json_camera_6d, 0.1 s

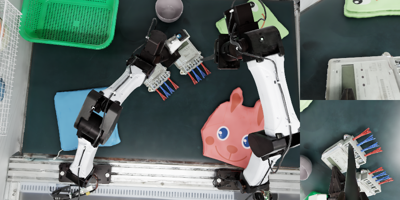R 224 -148 756, -11 -7 99, 1 100 7, 18. L 115 -210 913, 69 -37 62, 54 83 -10, 0. Camera 940, 0 -13 -99
{"right": {"position": [0.224, -0.148, 0.756], "rotation": [0.994, -0.016, 0.108, 0.009, 0.998, 0.069], "gripper": 0.018}, "left": {"position": [0.115, -0.210, 0.913], "rotation": [0.484, -0.408, -0.774, 0.542, 0.834, -0.101], "gripper": 0.000}}

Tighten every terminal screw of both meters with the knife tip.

{"right": {"position": [0.224, -0.144, 0.730], "rotation": [0.984, -0.153, 0.089, 0.140, 0.981, 0.133], "gripper": 0.000}, "left": {"position": [0.113, -0.204, 0.922], "rotation": [0.500, -0.424, -0.755, 0.536, 0.836, -0.115], "gripper": 0.000}}
